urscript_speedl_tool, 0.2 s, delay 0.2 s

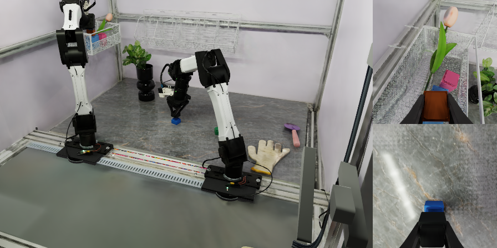R -51 678 1303, -19 97 14, 61 0 79, 31. L -463 343 1550, 7 54 84, 100 0 -9, 32. Camera 735, 0 49 87, 100 0 0

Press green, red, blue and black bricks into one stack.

speedl(in_tool([-0.003, -0.001, 0.012, 0.00, 0.00, 0.00]), a=5) # right
rq_move(218) # right
speedl(in_tool([0.074, 0.009, -0.081, 0.08, 0.12, -0.02]), a=5) # left
rq_move(143) # left
